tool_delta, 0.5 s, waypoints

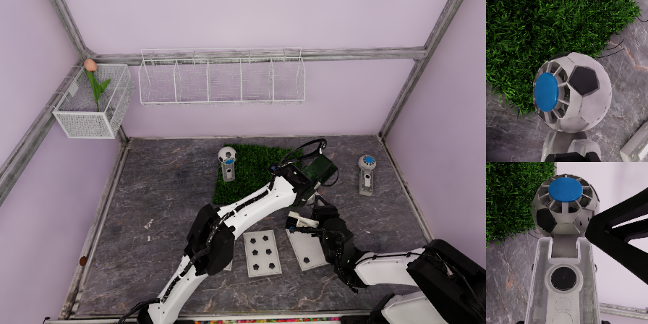R 232 763 458, -5 21 98, 2 -98 21, 47. L 182 736 506, 16 80 58, 58 -55 60, 17. Camera 878, -1 77 64, 100 1 0

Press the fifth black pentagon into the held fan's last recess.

R499500500500499500455 L503502512501499499494
